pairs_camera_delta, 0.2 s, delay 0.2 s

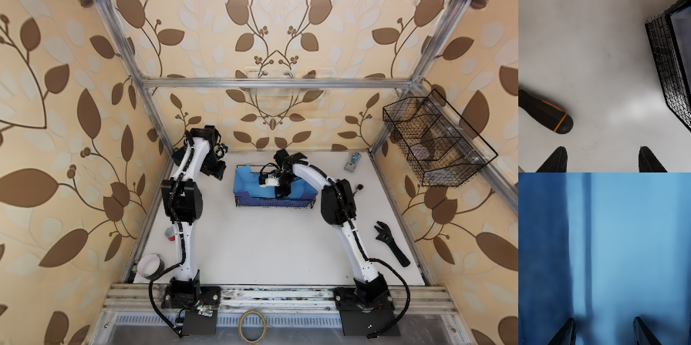R 88 98 1028, -27 60 75, 4 -77 63, 42. L -195 15 937, 1 58 82, 91 33 -25, 53. Camera 880, 0 -63 -77

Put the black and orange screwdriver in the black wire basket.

R: position x=-4 y=+0 z=+1 rotation rx=+0.5 ry=-0.7 rz=+0.6 grip=+1 | L: position x=-41 y=+14 z=+7 rotation rx=-0.2 ry=-13.5 rz=-17.5 grip=+5
